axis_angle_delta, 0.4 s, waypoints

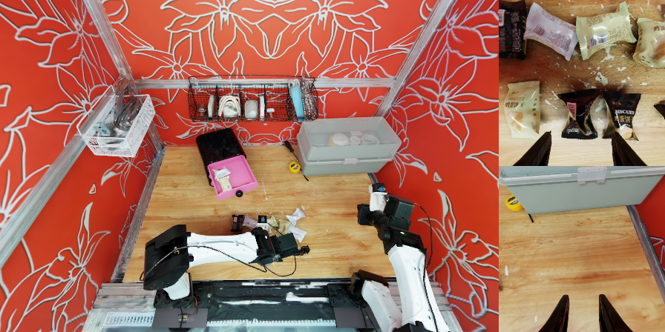R 265 -361 161, 76 -8 -64, -10 -100 0, 31. L 144 26 73, 40 -1 -92, -1 -100 1, 55. Camera -122 69 874, 64 0 -77, 0 -100 -1

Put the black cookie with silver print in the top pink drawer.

right position: 0.0 0.0 0.0; rotation: 0.46 0.68 0.58 0.1; gripper: 3.0
left position: 1.0 -1.0 -2.7; rotation: -0.93 -0.31 0.19 3.4; gripper: 5.5
